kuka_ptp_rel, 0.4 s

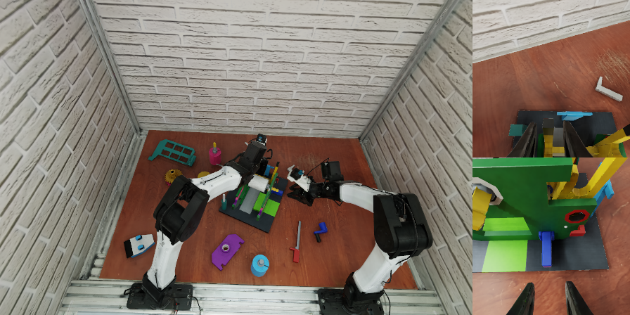R joints 7 103 55 -12 -40 -48, 374 -151 66, 30 68 -67, 91 -41 -1, 33. L joints -37 118 85 -4 -11 -8, 479 -12 141, 74 -32 -59, -39 -92 1, 28. Camera -111 93 905, 61 -2 -79, 2 -100 4

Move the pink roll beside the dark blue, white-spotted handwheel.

R: PTP_REL {A1 0.87, A2 6.74, A3 14.99, A4 -11.85, A5 9.16, A6 5.35}
R: GRIP(37.4)
L: PTP_REL {A1 -0.74, A2 -6.52, A3 1.02, A4 -7.57, A5 -1.01, A6 -1.04}
L: GRIP(32.5)
